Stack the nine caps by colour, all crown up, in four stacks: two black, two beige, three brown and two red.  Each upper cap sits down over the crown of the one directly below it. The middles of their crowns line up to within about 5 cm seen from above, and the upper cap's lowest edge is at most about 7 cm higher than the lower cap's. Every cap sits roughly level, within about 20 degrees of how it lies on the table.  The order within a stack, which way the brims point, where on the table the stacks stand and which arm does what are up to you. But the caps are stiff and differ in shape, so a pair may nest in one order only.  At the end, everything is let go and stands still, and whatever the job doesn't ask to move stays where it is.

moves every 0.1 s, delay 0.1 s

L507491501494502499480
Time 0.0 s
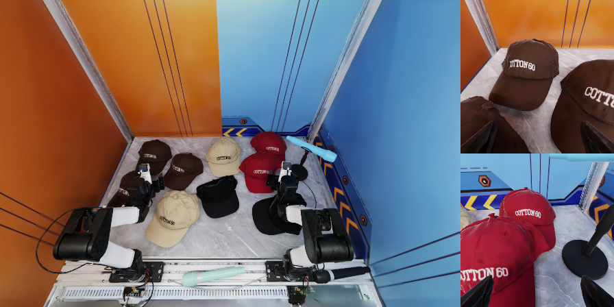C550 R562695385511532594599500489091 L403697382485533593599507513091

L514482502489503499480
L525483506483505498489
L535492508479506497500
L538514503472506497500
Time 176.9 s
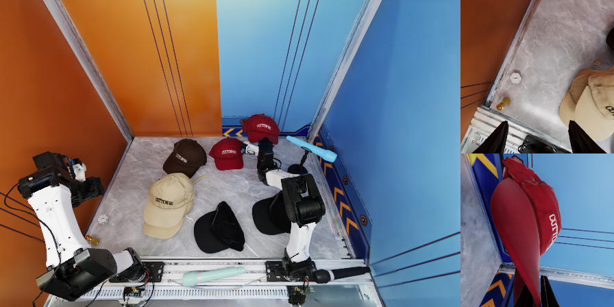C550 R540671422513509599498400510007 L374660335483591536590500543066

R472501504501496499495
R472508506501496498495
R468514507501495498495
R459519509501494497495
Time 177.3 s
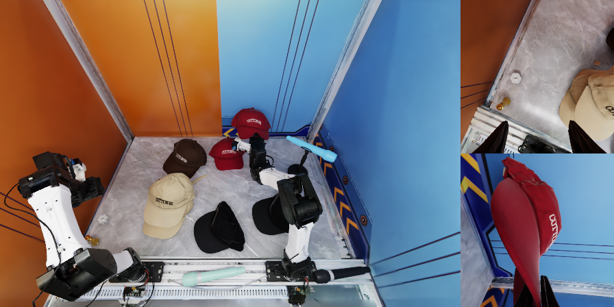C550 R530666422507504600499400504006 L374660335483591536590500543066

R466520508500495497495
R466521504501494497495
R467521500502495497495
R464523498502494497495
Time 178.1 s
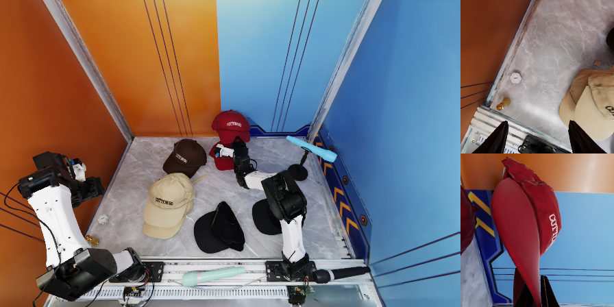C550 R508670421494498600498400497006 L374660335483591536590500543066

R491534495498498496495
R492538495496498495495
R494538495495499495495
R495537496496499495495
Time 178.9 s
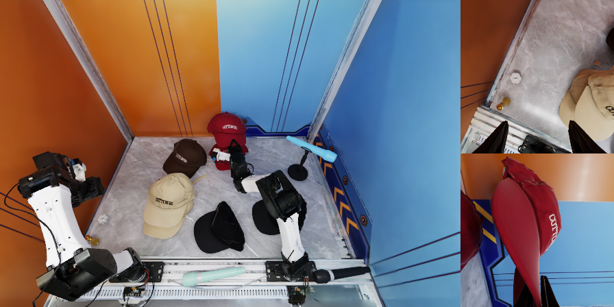C550 R504674418491494599498400494006 L374660335483591536590500543066

R498533498495499495495
R500532499495500495495
R501532499494500495495
R501532499494500495495
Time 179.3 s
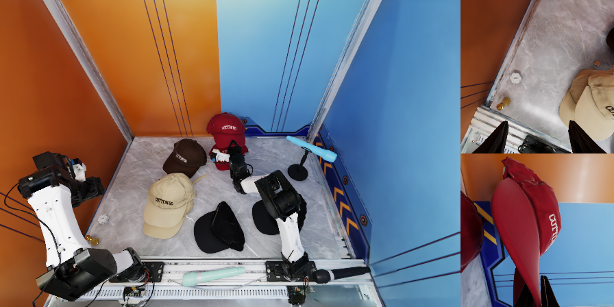C550 R503674418491493599499400493006 L374660335483591536590500543066

R500532499494500495495
R500532499494500495495
R500532499494500495495
R500532499494500495495
R501532499494500495495
R501529500494500496495
R500518500496500497495
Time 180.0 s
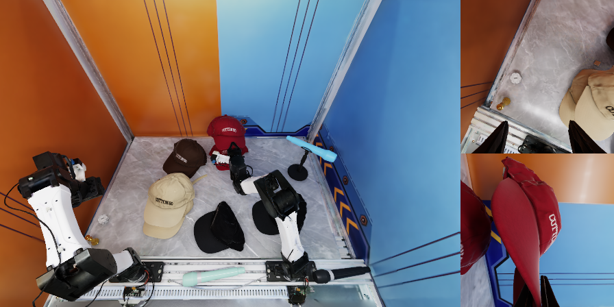C550 R503679417491496600496400496006 L374660335483591536590500543066

R500508500
R500507500
R500507500
R500507500
R500507500
R500507500
R500507500
R500506500
R500506500
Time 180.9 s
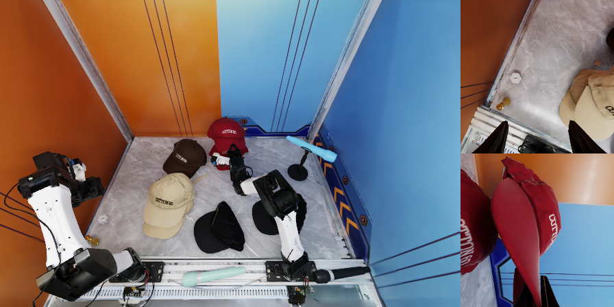C550 R503681417491498600495400497006 L374660335483591536590500543066

R500505500
R500504500
R500504500
R500504500
R500504500
R500518500
R499532501
R498540501
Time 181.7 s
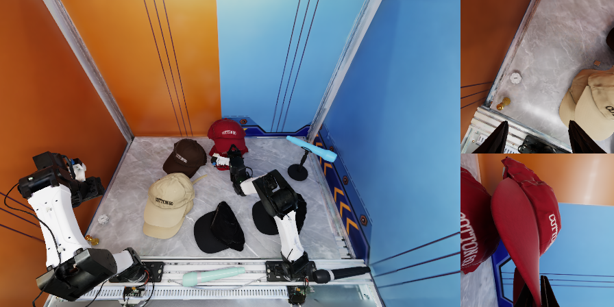C550 R503684417491499600494400498006 L374660335483591536590500543066

R498539500
R498522499503501502495
R500511500504501502495
R502511499503501501495
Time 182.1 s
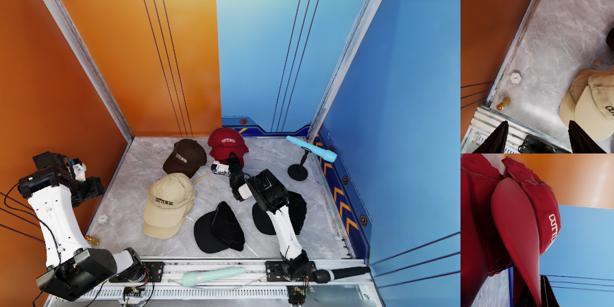C550 R502697417491500600494400499006 L374660335483591536590500543066

R502515498
R502513499500501500540
R502512499498501499540
R501509499498500499527
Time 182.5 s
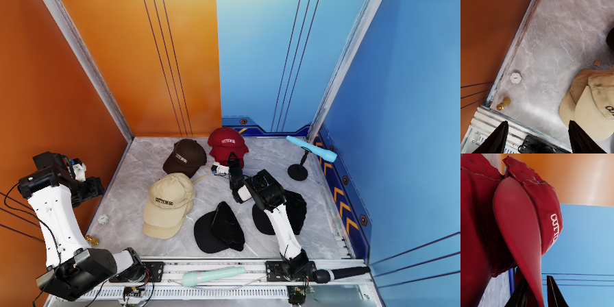C550 R503699417491498600495400497044 L374660335483591536590500543066

R501506499
R501506499
R501506499
R500505499493500499521
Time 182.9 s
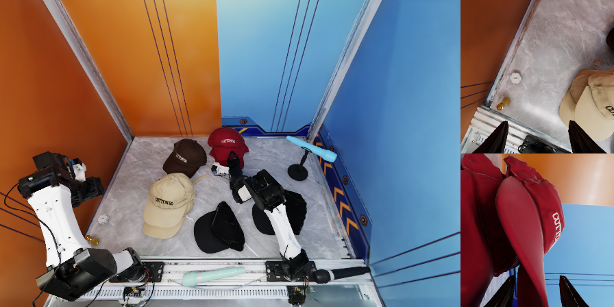C550 R503699417491497600495400497045 L374660335483591536590500543066

R500504498487500498521
R500503497480500498512
R500498497475500498500
R500500496473500499500
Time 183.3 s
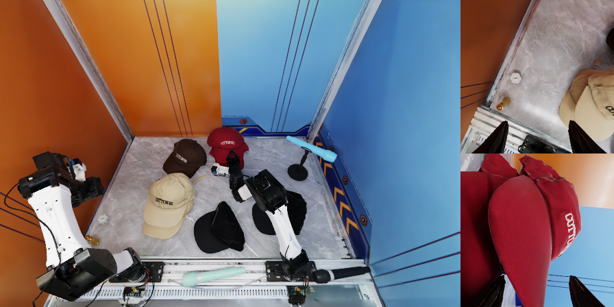C550 R503700416491510599493401510066 L374660335483591536590500543066

R500509495470500498500
R500514495469500498500
R501515493468500498500
R502511490468500499500
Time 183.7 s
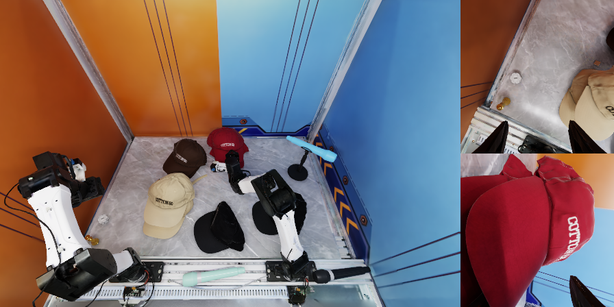C550 R502702416493533594490406532066 L374660335483591536590500543066

R503508486468500500500
R505506483469500500500
R507506482470501499500
R509504482473501499500
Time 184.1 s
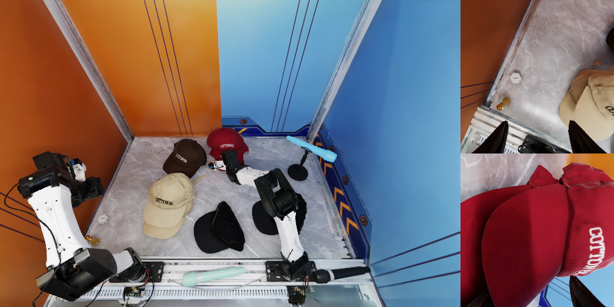C550 R500705415493556583488417555066 L374660335483591536590500543066

R509504483476501499500
R510506480481501499500
R510508478484501499500
R510507475488502500500
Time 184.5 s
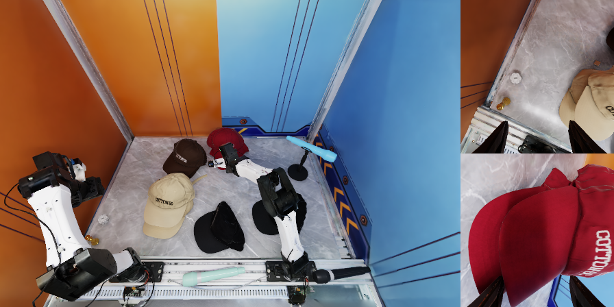C550 R501705412494569572487428568066 L374660335483591536590500543066

R508500474492502501500
R507492474494501501500
R507485475496501501500
R504471478497501501500
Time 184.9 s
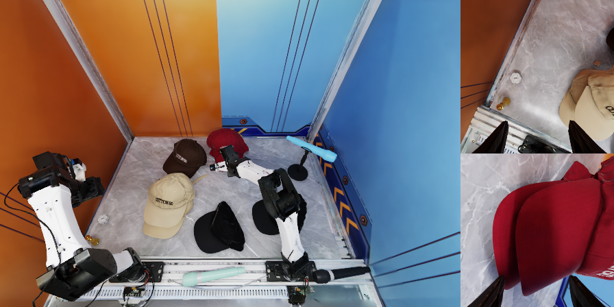C550 R503707407496574567487433573066 L374660335483591536590500543066

R504460480497501501500
R504465485
R503472490
R503481493
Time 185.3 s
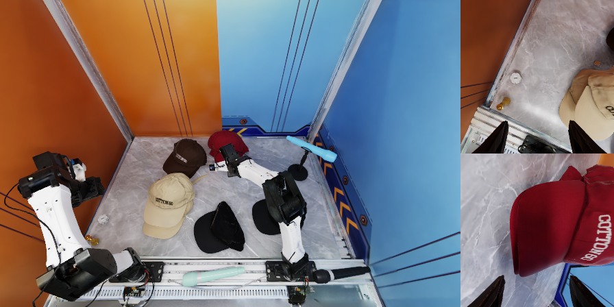C550 R503700403496575566487434574066 L374660335483591536590500543066

R503486493
R502486494
R501485495
R501484496
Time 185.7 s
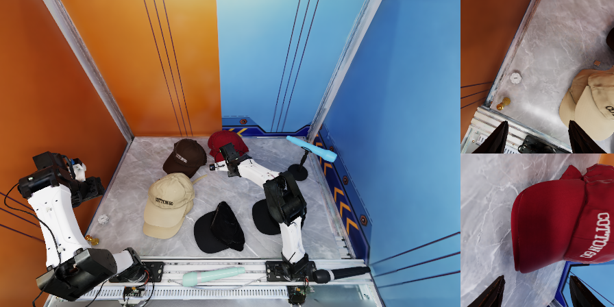C550 R503700402496576565487435575066 L374660335483591536590500543066

R501484496
R501484496
R501484496
R501484496
R500484497
R500485498
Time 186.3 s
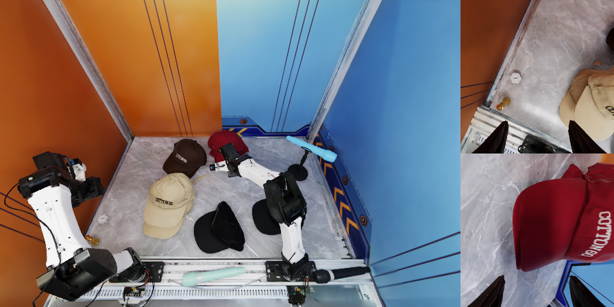C550 R504700402497576565487436575066 L374660335483591536590500543066

R500485498
R500486498
R500486498
R500486498
R500486498
R500486498
R499487499
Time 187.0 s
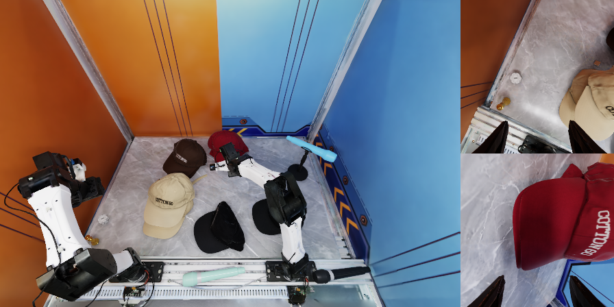C550 R504699401497576565487435575066 L374660335483591536590500543066

R499491500
R500497499
R500502498
R501503498
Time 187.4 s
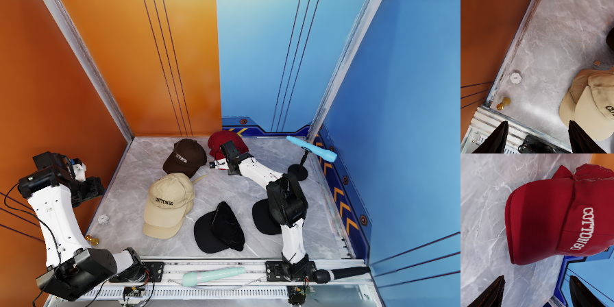C550 R504696402496575566489434574066 L374660335483591536590500543066

R500503499
R500502499
R502498498498504503500
R504495496496509505500
R509492493494515508500
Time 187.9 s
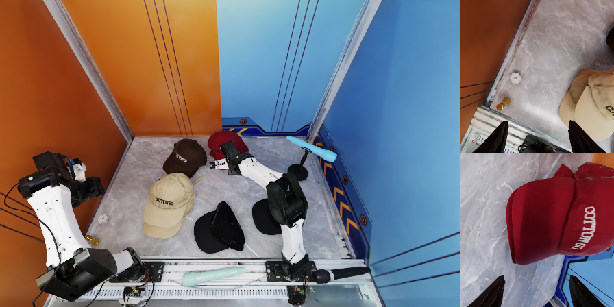C550 R504695401497576565492435576066 L374660335483591536590500543066

R513492490493519510500
R520497485491523511500
R525501482491525511500
R529503481491526511500
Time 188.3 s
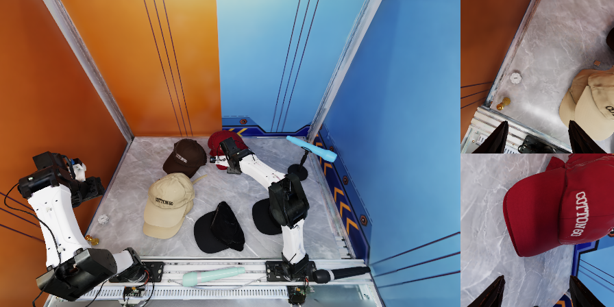C550 R506692398500580561513440579066 L374660335483591536590500543066

R533504481491527511500
R536506481491528511500
R536510478490528511500
R537514475489528511500
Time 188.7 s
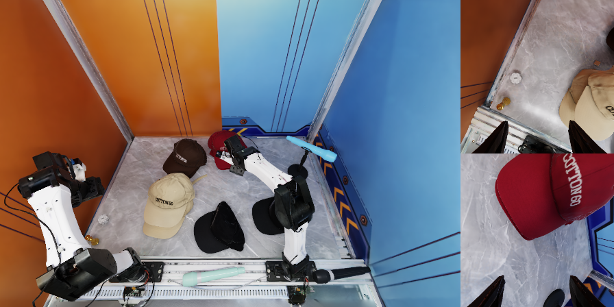C550 R514689395504582557537446576066 L374660335483591536590500543066

R537515474489527510500
R537514474489527510500
R536513474490527510500
R536513474490527511500
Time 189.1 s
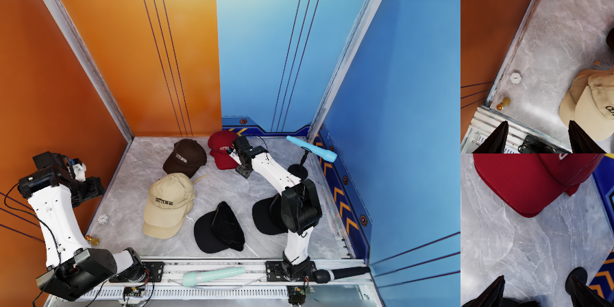C550 R525689388509587549564457564066 L374660335483591536590500543066

R536513473490527511500
R536512473490527511500
R535512473490527510500
R534511473490527510500
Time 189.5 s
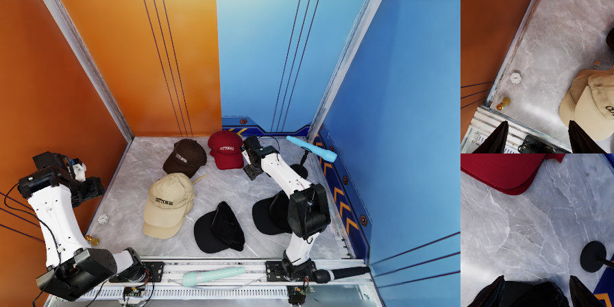C550 R535688383511590541583469546066 L374660335483591536590500543066

R533512473490527510500
R533512473489527510500
R533511472489527510500
R532511472489526510500
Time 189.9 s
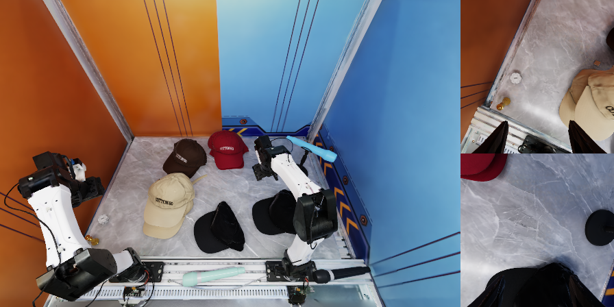C550 R545688377511593534595481523066 L374660335483591536590500543066

R531511471490526510500
R529511471490526510500
R528511472490526511500
R527511473490526511500
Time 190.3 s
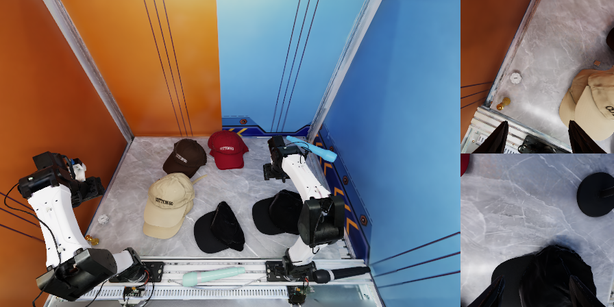C550 R554687372509596528600490500066 L374660335483591536590500543066

R527511472489526511500
R525512472489526511500
R524512472489526511500
R522512472489526511500
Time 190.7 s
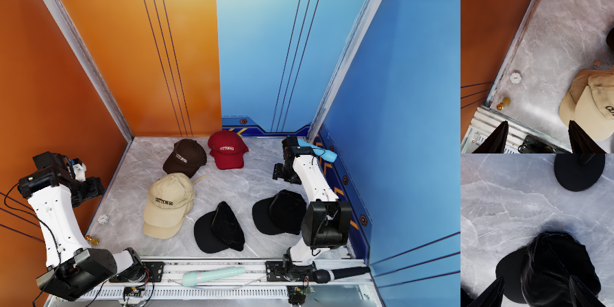C550 R563686367506598521596500474066 L374660335483591536590500543066

R521512472489525511500
R519513473489525512500
R519513473489525512500
R517514473489525512500
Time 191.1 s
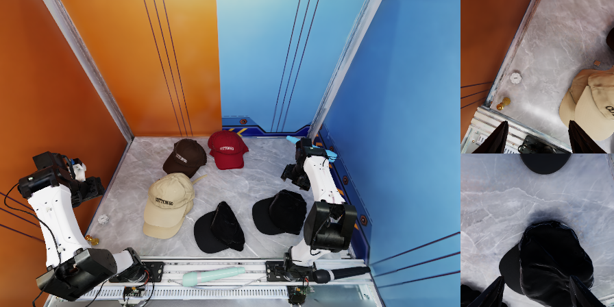C550 R572687362500599515584508446066 L374660335483591536590500543066

R516515473489525512500
R514516473489525513500
R514516473489525513500
R512516474489525514500
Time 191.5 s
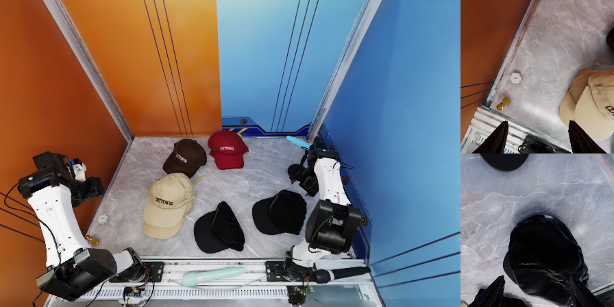C550 R579688357493599512565513425066 L374660335483591536590500543066

R511518475489525514500
R509520475489525514500
R508522475488525515500
R507524476488525516500
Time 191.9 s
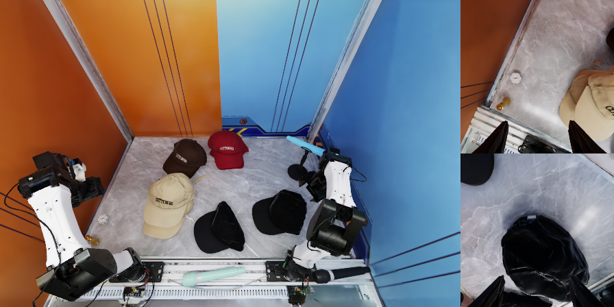C550 R584690352487599510545515412066 L374660335483591536590500543066

R506526477488524516500
R504530477487524517500
R503531477487524518500
R502532479488524517500
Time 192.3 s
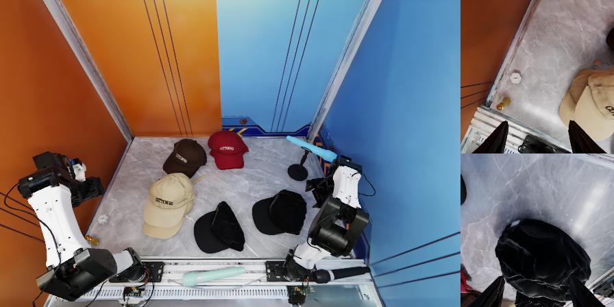C550 R589695347477597509516513402066 L374660335483591536590500543066

R502531482489522516500
R499528486490517514500
R497526489492513512500
R495524490492511511500
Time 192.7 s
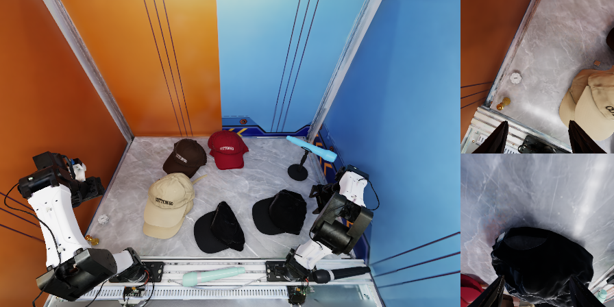C550 R591699344470595509497509400066 L374660335483591536590500543066

R495523490493509510500
R495522490493508510500
R495522489493508509500
R495522489493507509500
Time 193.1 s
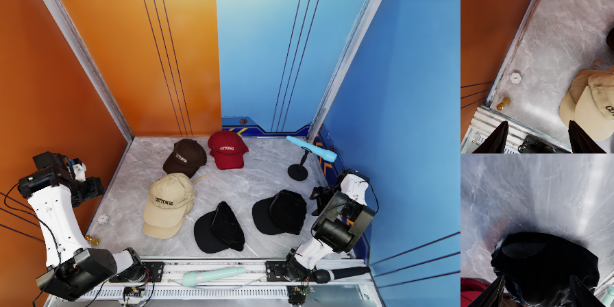C550 R592703343466594510487506401066 L374660335483591536590500543066

R495522489493507509500
R494520490493505509500
R493517490494504508500
R492514490494502507500
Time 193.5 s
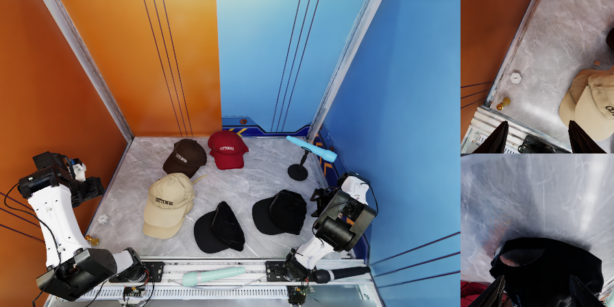C550 R592705343465593511482505402066 L374660335483591536590500543066

R492513490494501507500
R492512490494501507500
R492512490494501507500
R492512490494501507500
R492512489494501507500
R493512489494501506500
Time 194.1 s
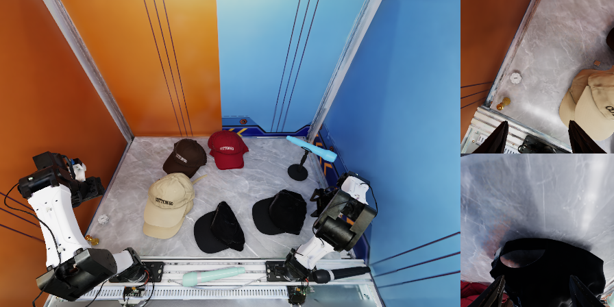C550 R592706343464593511481504402066 L374660335483591536590500543066

R493511490495500506500
R494508491496500505500
R494508492496500505500
R494508492496500505500
R493508492496500505500
R494508492496500505500
R494508492496500505500
R494508491496500505500
R494508491496500504500
R494508491496500504500
R494508492496500504500
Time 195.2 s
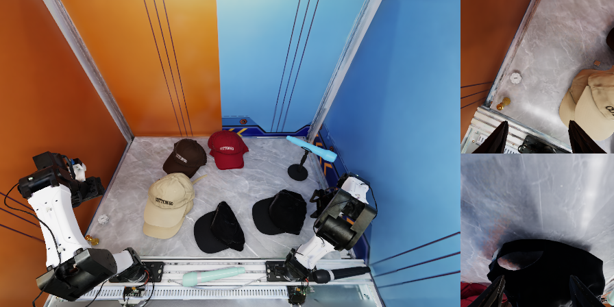C550 R592707342463592510480503402066 L374660335483591536590500543066

R494508492496500504500
R494508493496500504500
R494508493496500504500
R495507493496500504500
R495507493496500504500
R495507493496500504500
R493515493496500504500
R491522492496500504500
R490527493496500504500
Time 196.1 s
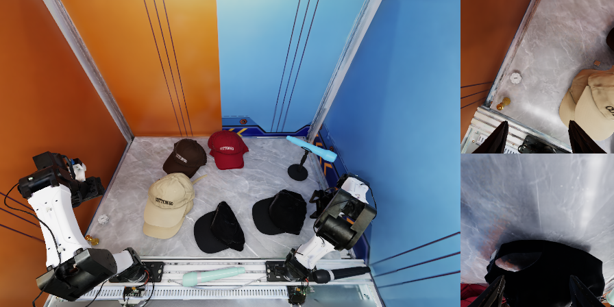C550 R591709341462592509480501402066 L374660335483591536590500543066

R492526496498500502500
R495522499
R495520499
R493517500
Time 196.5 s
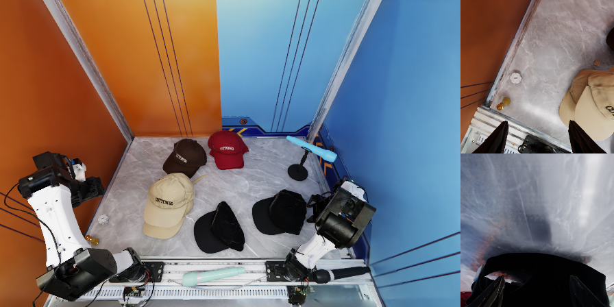C550 R590715340461592509479500402066 L374660335483591536590500543066

R490516500
R485512503499497502500
R481509507498495502500
R480506512498491502500
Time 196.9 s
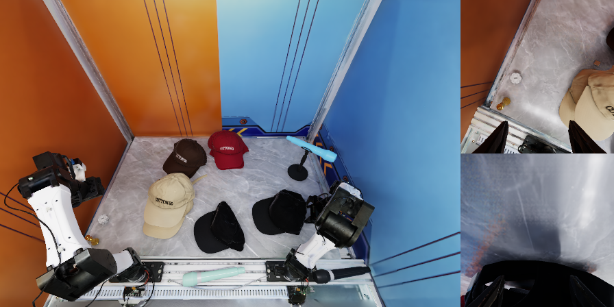C550 R588718341462592508481501402066 L374660335483591536590500543066

R480506514498489503500
R482504517498487502500
R484501519499485502500
R482500518499484502500
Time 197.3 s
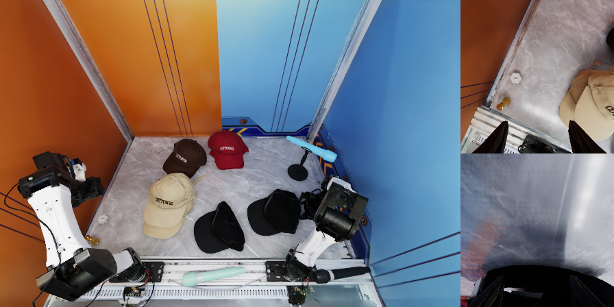C550 R582719346461592503492500400066 L374660335483591536590500543066

R481501515498483502500
R478501511497483502500
R478501510497482502500
R478501509497482502500
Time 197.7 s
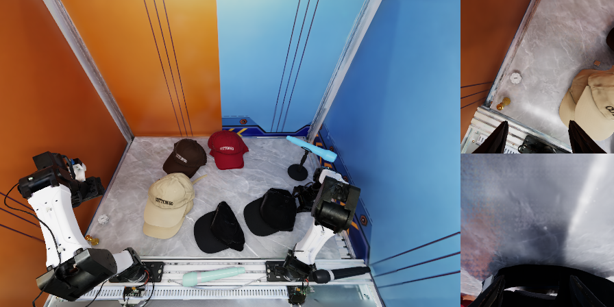C550 R576719354460592497509501400066 L374660335483591536590500543066

R478502509497482501500
R478502507496482501500
R477502506496481501500
R481502503496483501500
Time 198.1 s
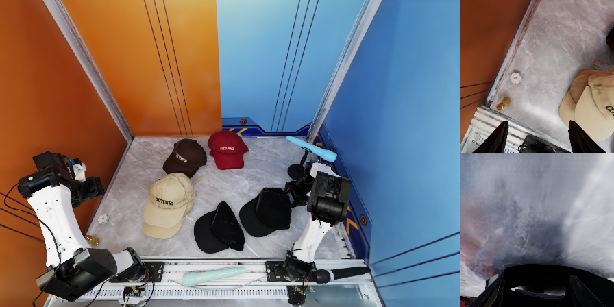C550 R569719360461592491526502403066 L374660335483591536590500543066

R485503499496486500500
R488503497496488500500
R489502497496489500500
R492503496496491500500
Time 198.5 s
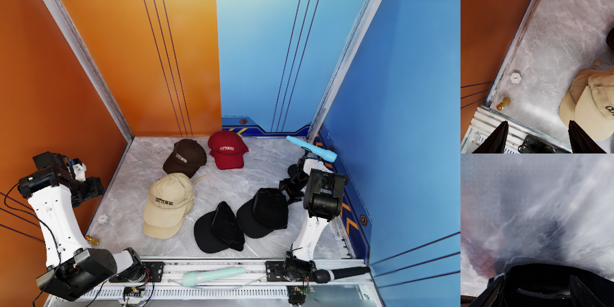C550 R565719362462592487536502407066 L374660335483591536590500543066

R495503494496494500500
R503498490496496500500
R509492487496496500500
R511481486496497500500
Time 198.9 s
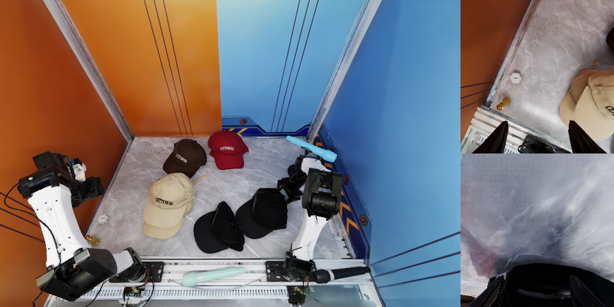C550 R564718362463592486539502408066 L374660335483591536590500543066

R510471487496497500500
R509461489498497500500
R507453490499497499500
R505463489498497499500
